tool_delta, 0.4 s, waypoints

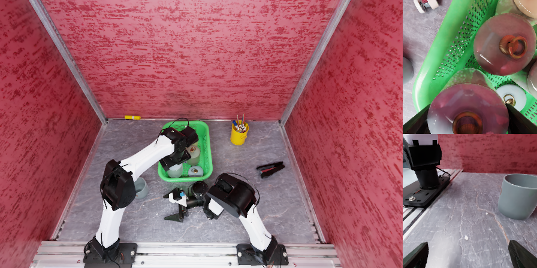R -145 869 270, -97 17 -17, -17 2 99, 88. L -122 793 454, -18 97 17, 83 5 56, 81. Camera 923, 1 78 62, 100 -1 0

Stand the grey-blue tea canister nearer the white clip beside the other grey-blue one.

R500500500500500500501 L514481415484506544459
